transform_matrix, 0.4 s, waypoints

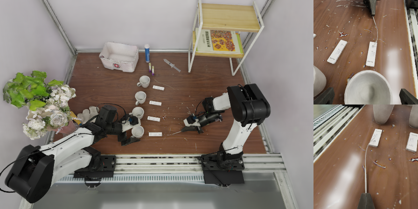R 166 -136 18, -27 85 -46, 95 31 1, 1. L 146 109 63, 13 -77 -62, -99 -15 -1, 92. Camera -150 15 874, 48 -1 -88, -1 -100 1
right matrix: -0.148 0.952 -0.270 0.166 0.435 0.307 0.847 -0.136 0.888 0.008 -0.459 0.018; gripper: 0.001
left matrix: 0.083 -0.989 0.127 0.146 -0.618 -0.150 -0.772 0.109 0.782 -0.014 -0.623 0.063; gripper: 0.092

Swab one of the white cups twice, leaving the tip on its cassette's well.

right matrix: -0.138 0.950 -0.281 0.169 0.436 0.313 0.844 -0.136 0.889 -0.006 -0.457 0.013; gripper: 0.013
left matrix: 0.095 -0.988 0.118 0.144 -0.630 -0.151 -0.762 0.113 0.771 -0.002 -0.637 0.076; gripper: 0.094
